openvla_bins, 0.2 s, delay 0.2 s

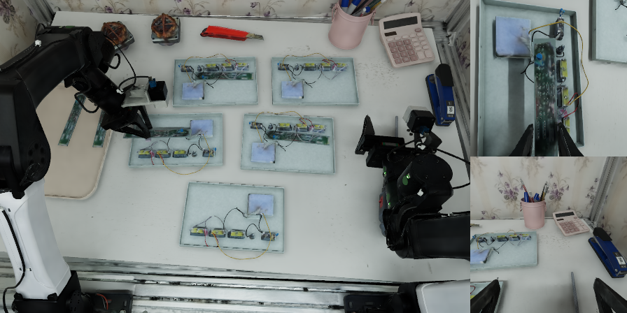R 317 -66 677, 13 -83 54, 99 10 -8, 95. L -199 -60 753, 50 55 66, -1 77 -63, 23. Camera 718, -1 -42 -91

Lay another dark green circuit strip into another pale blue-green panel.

128 128 128 128 128 128 255 128 128 128 128 128 128 34
